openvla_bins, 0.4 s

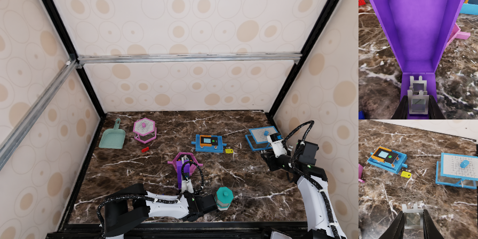R 388 158 813, -25 -10 96, 95 -24 23, 25. L 30 334 859, -9 -9 99, 99 -9 9, 25. Camera 907, -1 -67 -74

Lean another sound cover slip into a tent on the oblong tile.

128 128 128 128 128 128 58 128 121 114 128 128 128 56
